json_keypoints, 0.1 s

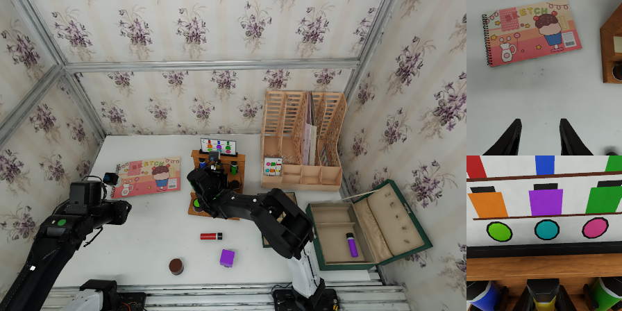R 434 -23 150, 95 -15 -27, -16 -99 -2, 21. L 252 281 177, 63 -6 -77, -9 -100 1, 39. Camera -127 -76 873, 65 -1 -76, -2 -100 0
{"right": {"points": [320.1, -5.2, 182.1, 437.7, -2.6, 150.6, 431.2, -43.1, 149.7]}, "left": {"points": [176.3, 289.2, 269.8, 249.1, 251.8, 177.1, 254.6, 311.0, 176.6]}}

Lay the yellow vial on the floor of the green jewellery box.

{"right": {"points": [298.7, -6.3, 186.3, 414.0, -14.6, 152.6, 410.8, -34.6, 152.7]}, "left": {"points": [176.5, 289.3, 269.7, 249.3, 252.1, 177.1, 254.7, 311.1, 176.5]}}
